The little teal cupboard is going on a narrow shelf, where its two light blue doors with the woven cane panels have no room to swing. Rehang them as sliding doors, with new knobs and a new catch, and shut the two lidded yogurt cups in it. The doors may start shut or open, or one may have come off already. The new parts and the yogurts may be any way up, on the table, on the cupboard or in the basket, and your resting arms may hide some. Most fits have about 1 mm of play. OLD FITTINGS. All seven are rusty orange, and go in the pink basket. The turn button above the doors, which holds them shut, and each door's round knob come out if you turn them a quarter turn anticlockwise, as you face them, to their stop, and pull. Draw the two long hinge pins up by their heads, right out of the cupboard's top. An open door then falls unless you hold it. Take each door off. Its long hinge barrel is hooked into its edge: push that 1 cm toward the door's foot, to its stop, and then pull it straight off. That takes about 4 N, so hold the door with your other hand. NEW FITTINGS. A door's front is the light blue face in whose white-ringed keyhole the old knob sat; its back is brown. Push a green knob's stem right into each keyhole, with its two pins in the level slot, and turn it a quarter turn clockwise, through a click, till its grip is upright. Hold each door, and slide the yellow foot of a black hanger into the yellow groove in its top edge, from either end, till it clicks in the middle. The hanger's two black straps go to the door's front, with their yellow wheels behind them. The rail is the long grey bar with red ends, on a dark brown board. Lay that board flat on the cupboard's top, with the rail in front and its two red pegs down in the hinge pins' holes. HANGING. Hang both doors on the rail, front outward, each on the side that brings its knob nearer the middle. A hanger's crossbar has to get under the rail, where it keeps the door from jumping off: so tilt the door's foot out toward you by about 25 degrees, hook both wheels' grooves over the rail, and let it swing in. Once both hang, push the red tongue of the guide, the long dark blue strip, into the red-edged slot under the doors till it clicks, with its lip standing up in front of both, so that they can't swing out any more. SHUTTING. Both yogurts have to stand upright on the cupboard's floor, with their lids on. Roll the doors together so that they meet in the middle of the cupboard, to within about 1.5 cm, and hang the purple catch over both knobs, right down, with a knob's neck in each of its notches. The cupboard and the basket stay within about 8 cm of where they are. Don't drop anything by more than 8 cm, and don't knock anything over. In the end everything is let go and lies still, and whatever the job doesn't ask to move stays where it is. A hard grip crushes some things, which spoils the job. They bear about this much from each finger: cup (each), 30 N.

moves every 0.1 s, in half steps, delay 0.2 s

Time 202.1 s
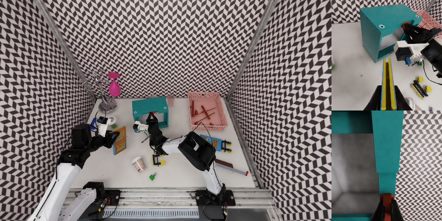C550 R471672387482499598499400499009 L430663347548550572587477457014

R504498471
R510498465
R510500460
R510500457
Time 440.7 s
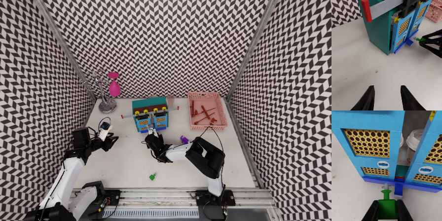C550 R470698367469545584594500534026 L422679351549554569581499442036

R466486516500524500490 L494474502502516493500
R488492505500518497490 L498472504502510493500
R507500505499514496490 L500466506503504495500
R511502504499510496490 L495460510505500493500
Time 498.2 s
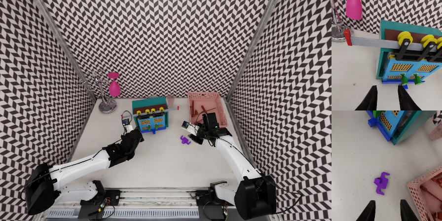C550 R529681356456578545539471587035 L448669359494538592597481514028

R493512501501474473500 L424516478475504492500
R496508501500480479500 L448524482479506497500
R494512500499476474500 L477534485481508503500
R492514499498470467500 L502538493484510506500
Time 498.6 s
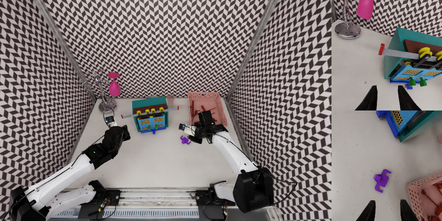C550 R528684356461583540525468591036 L433664357497543590595472517028

R488518502497464463500 L506538498485506507500
R491522502497462460500 L502534499490502506500
R494526500498462457500 L500530500490500506500
R496526498498462457500 L498528501491500505500
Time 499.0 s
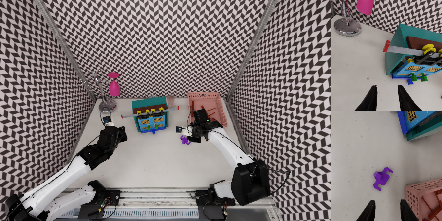C550 R526687357468588535508466594036 L432664356500546589595472514028

R496524498496462456500 L498526501491500505500
R497522500496462456500 L497518500495500504500
R497522500496462456500 L497512500
R499524498496462456500 L499508498
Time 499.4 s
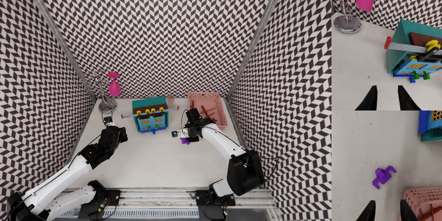C550 R525691357480594529484468593036 L432667356500549587595474515028

R499524498496462456500
R499524498495460454500
R499524498495460454500
R499524498495460454500
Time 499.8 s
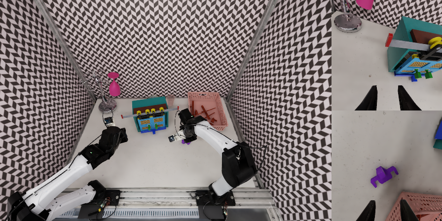C550 R523695358494596527462473589036 L432668355500550587596475515028

R500522497496462456500
R502518499496466459500
R504512499496472464500
R503512497495476470500
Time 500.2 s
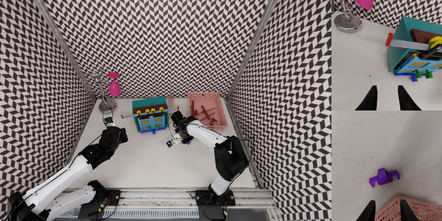C550 R521699358507596526443483580036 L432668355500550587596475515028

R502512496495478473500
R499514493494480474500
R499512493493482477500
R502508493493486482500
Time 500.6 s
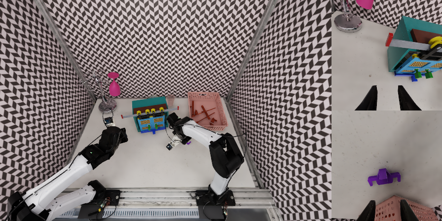C550 R521702359516595527433490574036 L432668355500550587596475515028

R505502493494490487500
R505500493495494488500
R502500493494494490500
R502500493494496490500
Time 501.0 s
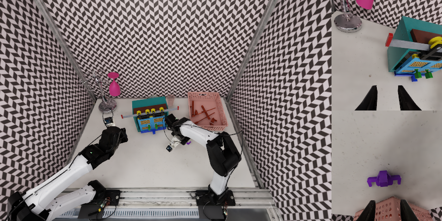C550 R521703359519594527429494570036 L432668355500550587596475515028

R502502493495496491500
R503502492496498495500
R505502493
R503500497
